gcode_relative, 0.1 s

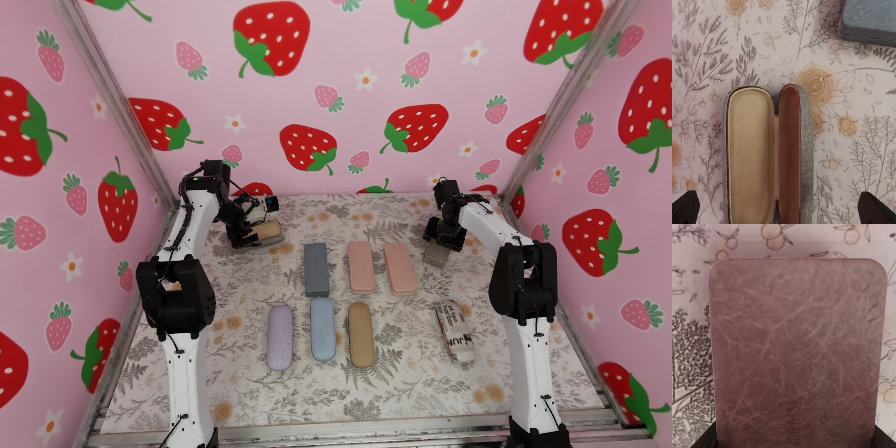R 543 -289 23, 28 -15 -95, -49 -87 0, 66. L 541 266 112, 31 -32 -89, -94 -25 -23, 95. Camera -43 74 805, 65 -4 -76, -4 -100 2

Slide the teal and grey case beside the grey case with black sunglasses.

T1 G91 G1 X0.0 Y0.0 Z0.0 A0.2 B-0.1 C0.2 S43.6
T2 G91 G1 X0.0 Y0.0 Z0.0 A0.0 B0.0 C0.0 S95.6
